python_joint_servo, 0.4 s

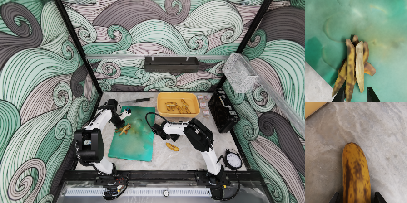R joints 50 125 78 -61 46 112, 300 -132 18, 42 -62 -66, -82 -58 2, 40. L joints 2 93 67 -54 10 45, 322 281 97, 18 -18 -97, -70 -71 0, 26. Camera -134 62 892, 65 0 -76, 0 -100 0
right.servo_j([0.879, 2.189, 1.359, -1.056, 0.796, 1.955])
right.gripper.move(0.040)
left.servo_j([0.034, 1.627, 1.169, -0.941, 0.183, 0.785])
left.gripper.move(0.026)

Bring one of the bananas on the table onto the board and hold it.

right.servo_j([0.880, 2.189, 1.359, -1.056, 0.799, 1.958])
right.gripper.move(0.030)
left.gripper.move(0.025)
